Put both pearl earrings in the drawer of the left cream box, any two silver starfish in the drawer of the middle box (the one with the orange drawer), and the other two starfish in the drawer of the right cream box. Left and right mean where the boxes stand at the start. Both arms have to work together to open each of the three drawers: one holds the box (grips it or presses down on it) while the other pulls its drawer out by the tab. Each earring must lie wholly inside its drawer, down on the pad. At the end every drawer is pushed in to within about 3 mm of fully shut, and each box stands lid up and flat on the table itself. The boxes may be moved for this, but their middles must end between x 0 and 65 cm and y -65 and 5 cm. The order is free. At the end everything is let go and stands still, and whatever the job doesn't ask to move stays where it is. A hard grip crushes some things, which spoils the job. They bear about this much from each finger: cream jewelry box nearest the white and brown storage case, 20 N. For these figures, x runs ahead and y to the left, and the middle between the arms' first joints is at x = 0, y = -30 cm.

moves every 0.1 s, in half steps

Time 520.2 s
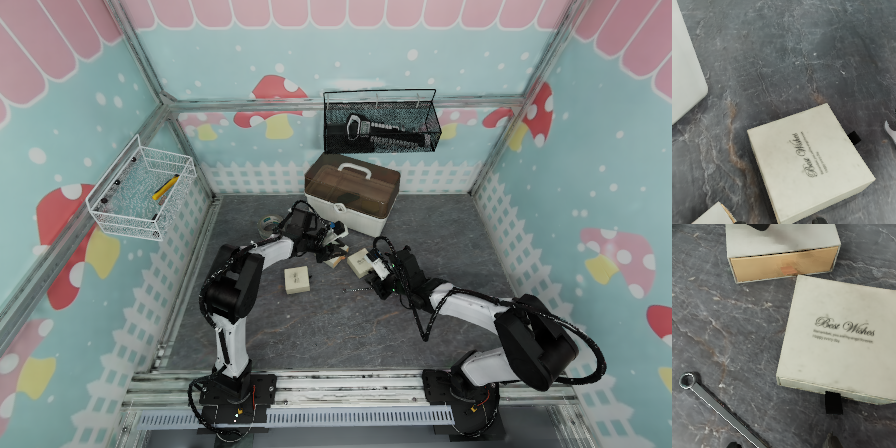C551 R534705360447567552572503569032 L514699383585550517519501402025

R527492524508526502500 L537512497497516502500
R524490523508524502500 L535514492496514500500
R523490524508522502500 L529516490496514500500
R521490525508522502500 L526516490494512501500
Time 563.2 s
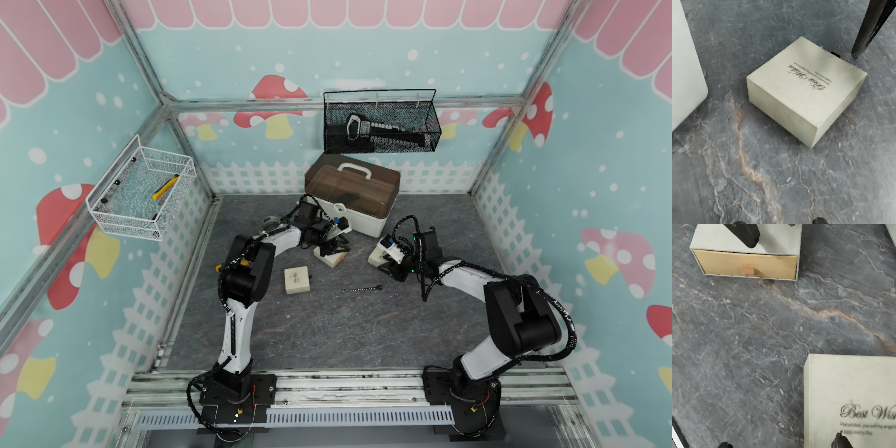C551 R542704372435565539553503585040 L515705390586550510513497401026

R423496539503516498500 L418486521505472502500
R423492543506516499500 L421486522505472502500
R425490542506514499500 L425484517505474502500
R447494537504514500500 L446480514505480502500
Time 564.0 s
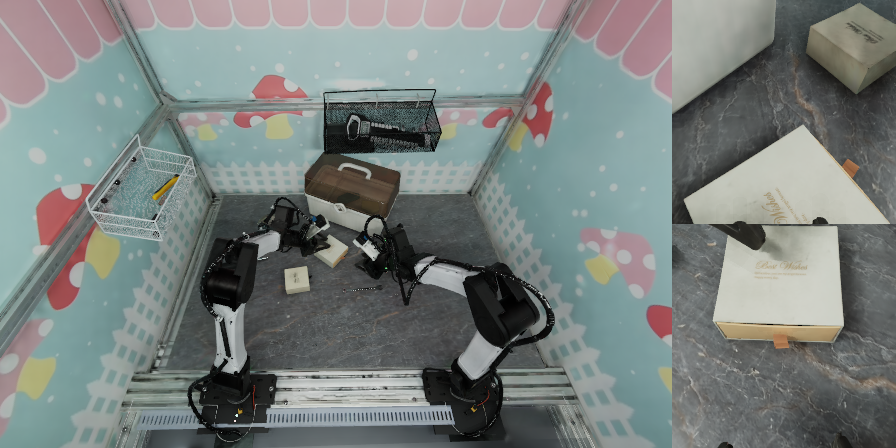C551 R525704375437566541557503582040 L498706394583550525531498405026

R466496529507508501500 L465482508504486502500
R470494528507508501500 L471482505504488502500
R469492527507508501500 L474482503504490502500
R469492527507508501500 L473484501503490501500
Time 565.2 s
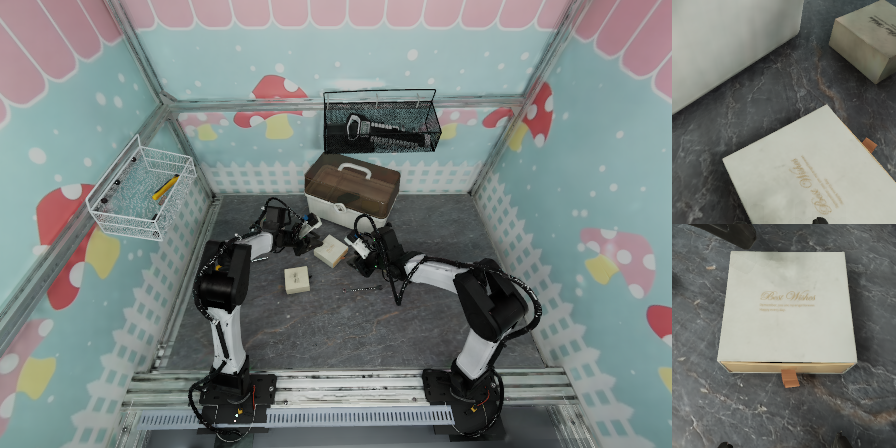C551 R519704377438565544560502580040 L492704396580550532537499407026

R493496513 L494494501
R497496506 L496502500
L497506499
hold
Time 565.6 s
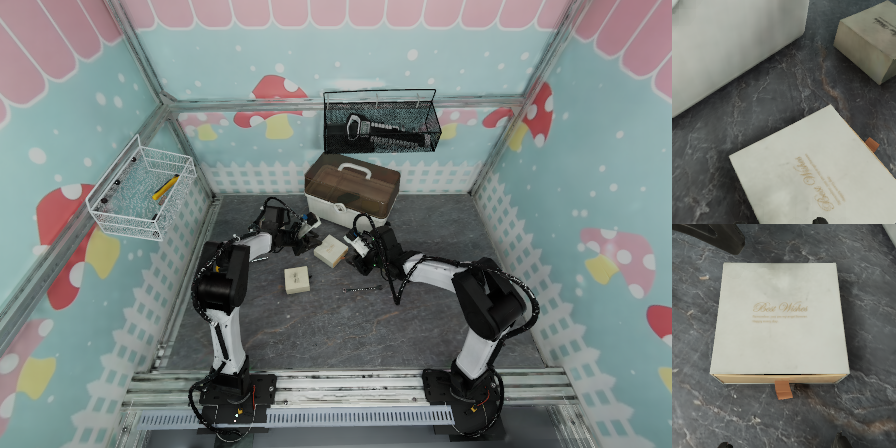C551 R518704379439564546561501579040 L491704396579551533539500408026

hold
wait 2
R485524511493498492495 L516508507
R471546521488498484495 L531514515
R465562524486498480494 L549528525
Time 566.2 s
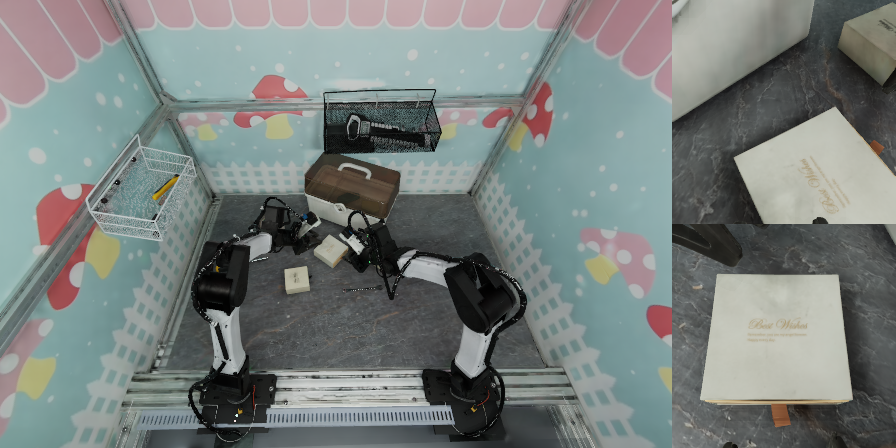C551 R514706382440566545560501580035 L491703397579550535540500408026

R476570514484500479500 L560540533
R492558502487500485500 L552554528
R498542501491502489500 L534556520
R503530498493500492500 L518546515
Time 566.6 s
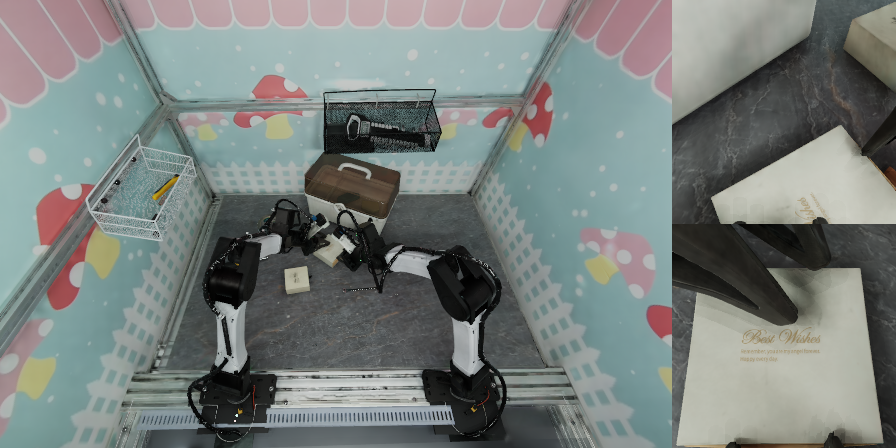C551 R510712385443570542560501580033 L498709399579551534539500408026

R505534493493500492500 L512538514
R507534489493500492500 L512534509
R509536488492500493500 L510534506
R510536485491500492495 L510532501
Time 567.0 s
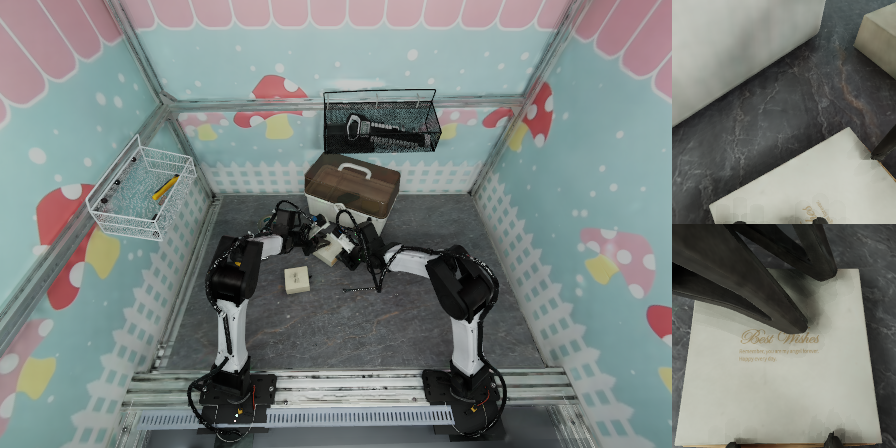C551 R509712386443570543560500580032 L498711401579550535540501408026

R510536485491500492495 L509530500
R512534484491500492494 L510530497
R512532484491500492494 L510532497494502501500
R512532484492500493494 L510532497494502501500
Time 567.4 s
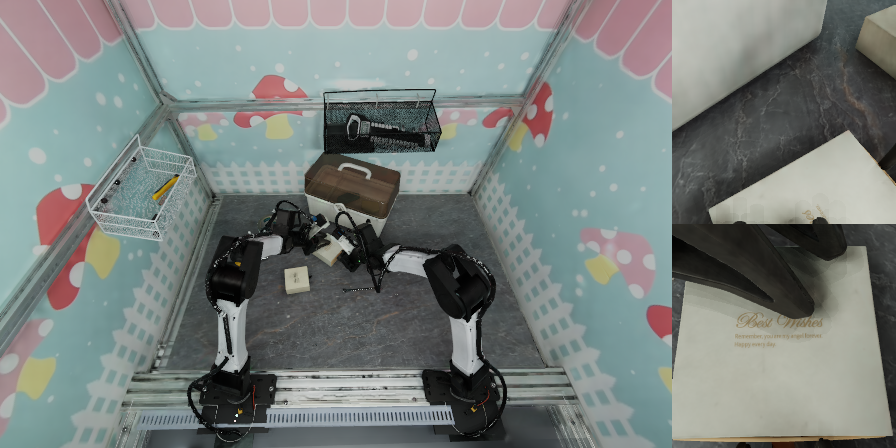C551 R510715385445573541561501580024 L498711401579549536540502408026

R507514489495500496494 L510532497494502501500
R504498495500500500494 L509530495494500501500
R503494498500500500494 L506530494492500502500
R501494497501498502494 L504528491491500505500
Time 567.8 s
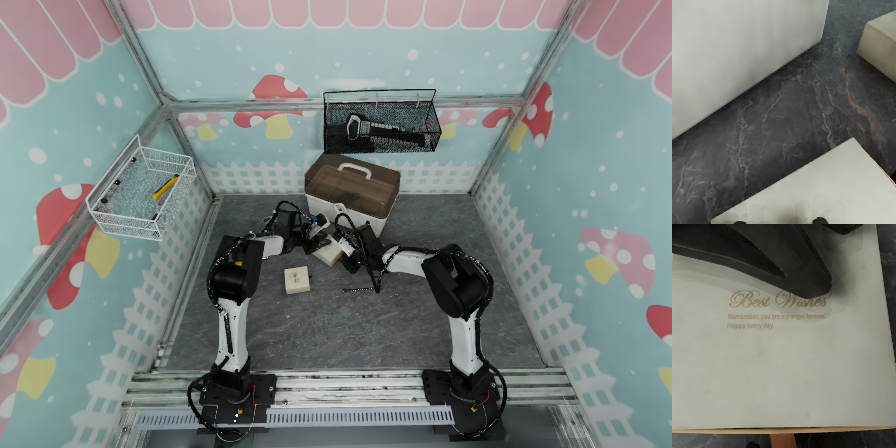C551 R511717385447574541561500579016 L499711402581547536539502408026

R500494496501498502494 L501528490491500505500
R499494494499498503494 L500528488491500505500
R498494492499498503495 L498526488491500505500
R498494492 L498526488491500505500
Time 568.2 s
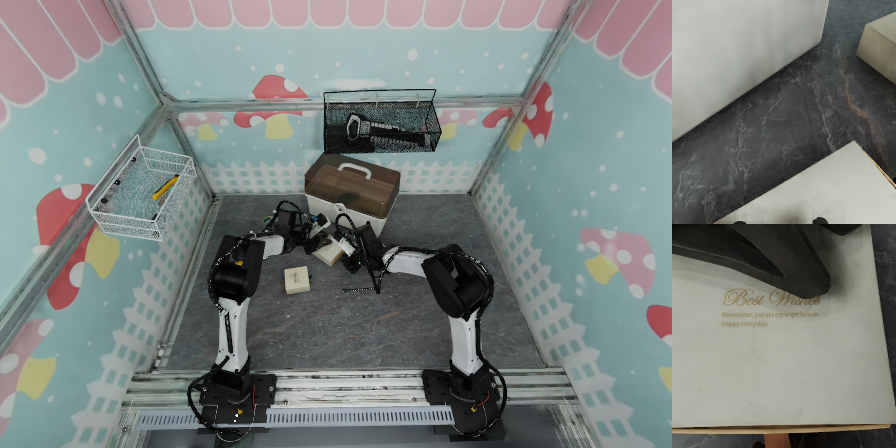C551 R511717385447574542562500579011 L499711402581547535539502408026

R496494493 L498526488491500505500
R495494496 L498526488491500505500
R516494479498496501507 L498526488491498505500
R538496465 L498526488491500505500
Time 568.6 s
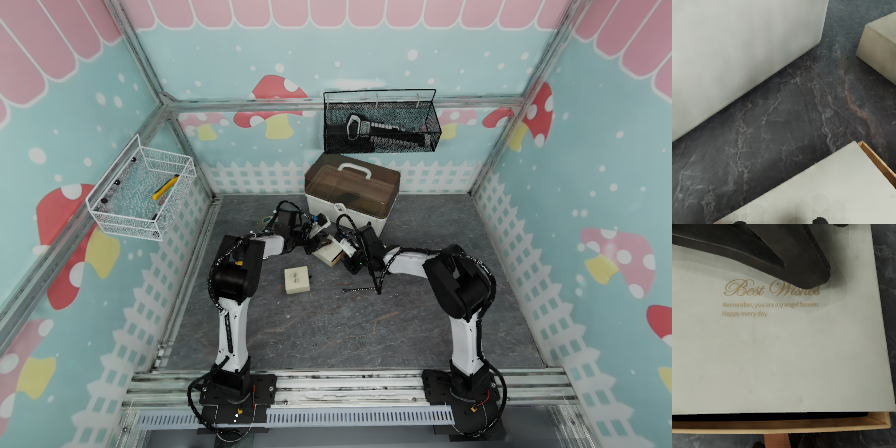C551 R513717383447574541562500579011 L499711402581547535539502408026

R552496454 L498526488491500505500
R553496456 L496526489491498505500
R540494468502496503500 L496526489491498505500
R529494479505496504500 L496526489491498505500
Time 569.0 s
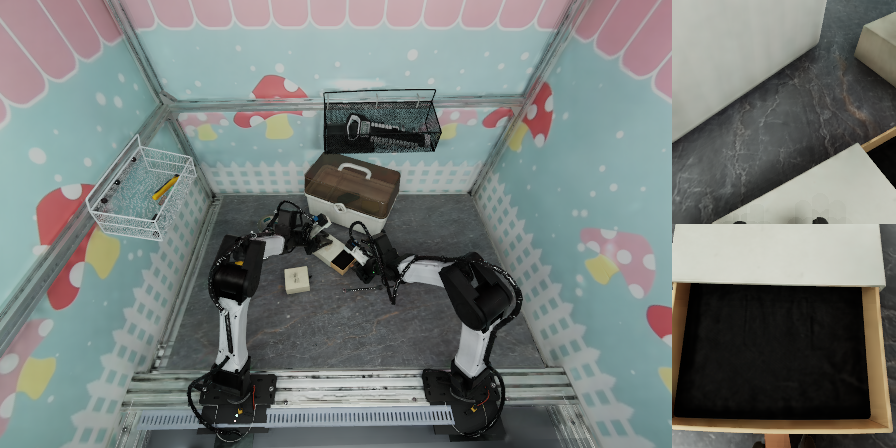C551 R522717376447575540562502579011 L500711402581547535538502408026

R516494491505496504500 L494526490491498505500
R511494499506496503500 L494526490490498506500
R505494504505498502500 L492526491491498505500
R503494505505498502500 L493524492491498505500
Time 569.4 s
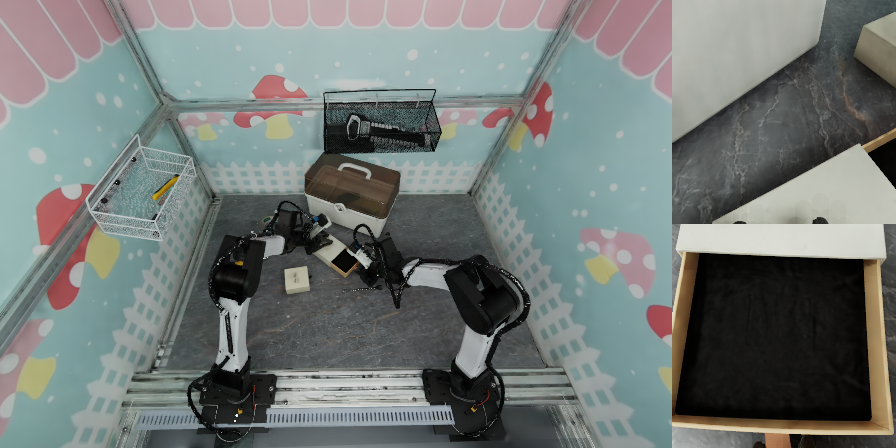C551 R524717373446575539561503579011 L500711402581547535538502408026

R502494508505498502517 L493524492491498505500
R500494509505498502517 L493524492491498505500
R501492511505500502510 L492524491491498505500
R503490517507502501500 L492524491491498505500
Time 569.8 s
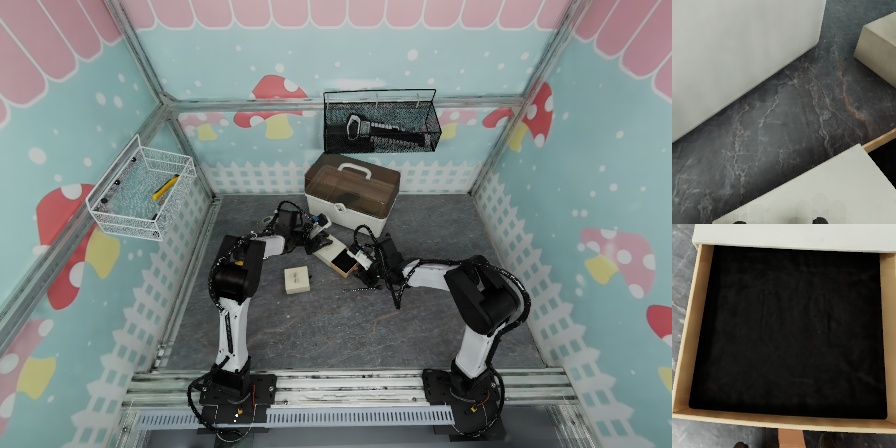C551 R524718372445575537560504580027 L500711402581547535538502408026

R504490519509502500500 L493524492491498505500
R504490519509502500500 L493524492491498505500
R512462509506506499500 L493490492491498505500
R523434501504508495500 L493458492491498505500
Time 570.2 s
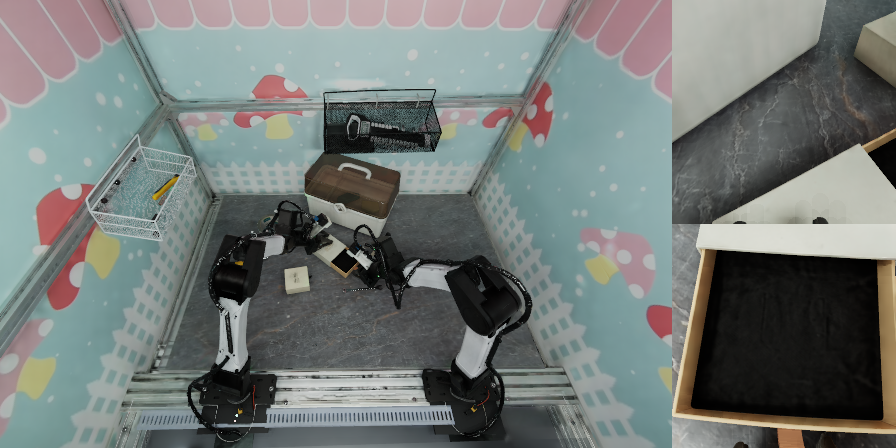C551 R524715372445574538559503581027 L500711402581548535538502408026

R534434490497518490500 L492436474490498510500
R544452484490528483500 L491412457491498512500
R540482486484528479500 L490406453495500512500
R541500484478530478500 L490414441501502513500
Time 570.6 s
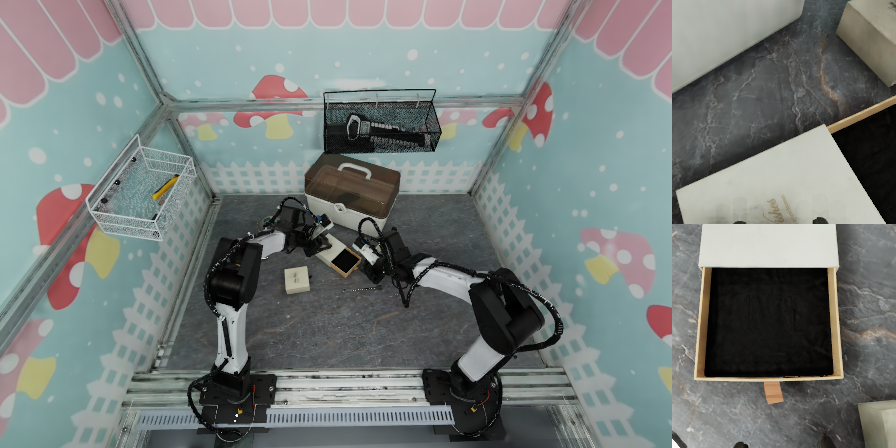C551 R529706370452577542566501575027 L499710395574560529541494409026

R538502481479530480500 L490424434506504515500
R537494479480532481500 L492432422506506519500
R529490486485526486500 L496430445511506512500
R528486489485526486500 L496430449514504513500
